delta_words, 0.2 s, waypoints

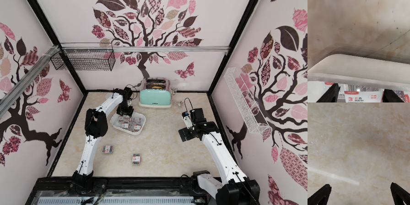R 207 721 370, -5 92 40, 93 -9 34, 93. L -209 839 572, -2 100 1, 98 2 -19, 62. Camera 890, 0 77 64, 100 0 0

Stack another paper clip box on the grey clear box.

R open 1 L right 2 down 1 near 5 tipnear 1 tipright 1 open 1
